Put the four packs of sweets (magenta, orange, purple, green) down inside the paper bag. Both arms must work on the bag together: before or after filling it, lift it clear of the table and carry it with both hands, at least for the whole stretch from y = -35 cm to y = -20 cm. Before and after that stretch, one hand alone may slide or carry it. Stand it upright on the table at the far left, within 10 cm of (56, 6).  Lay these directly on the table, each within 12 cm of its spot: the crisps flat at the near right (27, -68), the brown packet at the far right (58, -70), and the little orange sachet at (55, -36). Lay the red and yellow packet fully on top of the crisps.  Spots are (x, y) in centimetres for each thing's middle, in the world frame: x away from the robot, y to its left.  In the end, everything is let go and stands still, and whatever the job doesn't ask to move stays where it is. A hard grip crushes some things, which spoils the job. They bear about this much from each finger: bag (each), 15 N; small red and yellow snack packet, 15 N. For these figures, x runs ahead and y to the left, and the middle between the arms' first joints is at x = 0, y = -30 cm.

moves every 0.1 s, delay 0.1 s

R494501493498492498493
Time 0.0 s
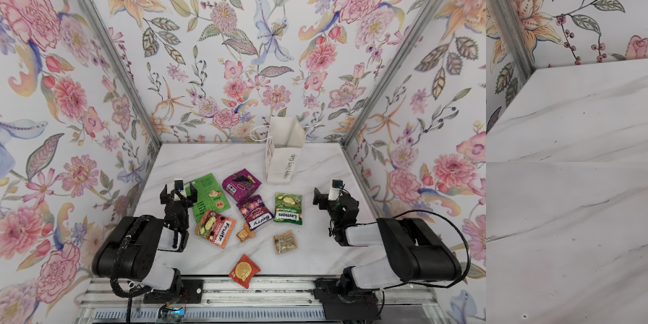C550 R597677361510532594599493492094 L431664360474507596594522524095

R487502486497485497493
R481502480495478495500
R478502478495475495500
R475504478494473494500
R473508475492471494500
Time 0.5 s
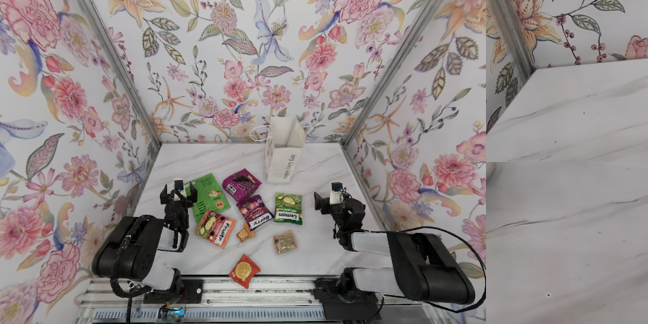C550 R594676356495535594599489509088 L431664360474507596594522524095

R471511474491470494500
R471511472491470494500
R471512472491470494500
R472510472492470495500
R473506474493470495500
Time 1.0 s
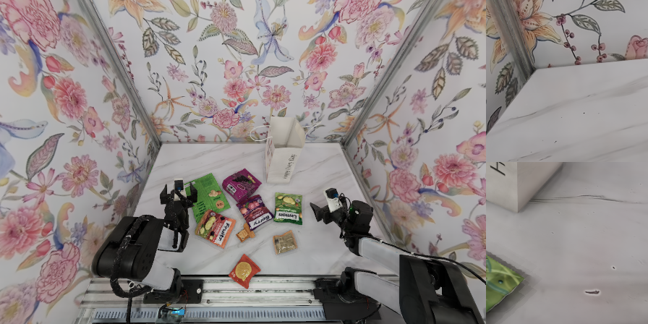C550 R586679348469544584590485541088 L431664360474507596594522524095

R473502474493470495500
R473501474494470495500
R473501472494470496500
R474503470493470496500
R474503469493471496500
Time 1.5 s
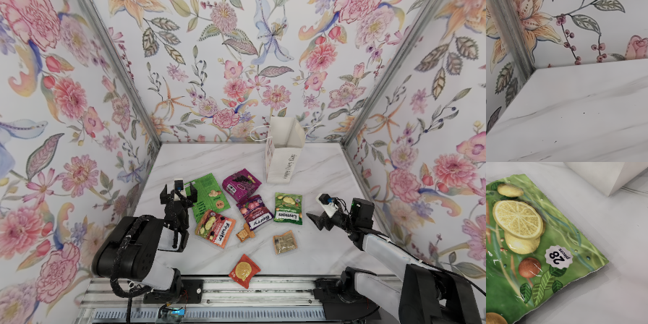C550 R578680340448554566570483569088 L431664360474507596594522524095

R475502469493471497500
R474503467492471497500
R473503466491470497500
R473502466492470498500
R474502465492470498500
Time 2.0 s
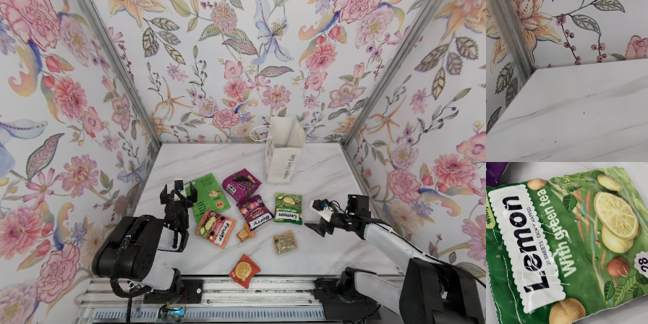C550 R571681332435563543543485589088 L431664360474507596594522524095

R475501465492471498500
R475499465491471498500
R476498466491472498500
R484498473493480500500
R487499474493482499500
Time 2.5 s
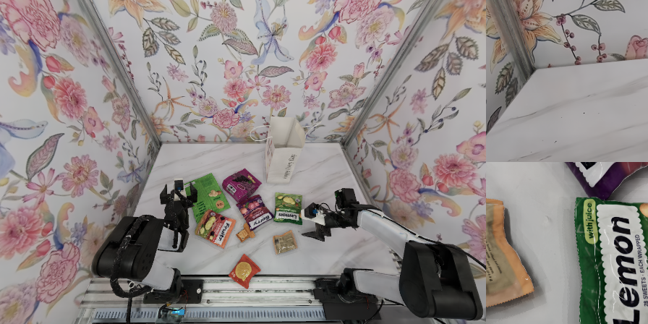C550 R563682324429569517513489599088 L431664360474507596594522524095

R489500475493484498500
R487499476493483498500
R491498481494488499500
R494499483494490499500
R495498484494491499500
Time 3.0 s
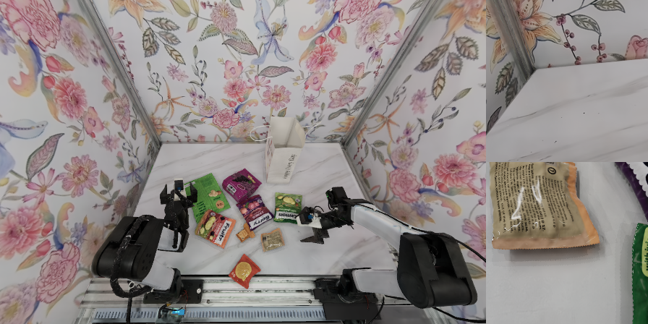C550 R558683318429571499492493599088 L431664360474507596594522524095

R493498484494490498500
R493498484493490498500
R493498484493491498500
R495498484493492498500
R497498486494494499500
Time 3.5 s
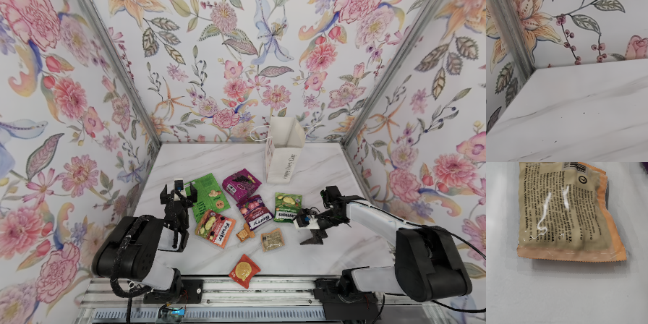C550 R556683316432572491482495598088 L431664360474507596594522524095

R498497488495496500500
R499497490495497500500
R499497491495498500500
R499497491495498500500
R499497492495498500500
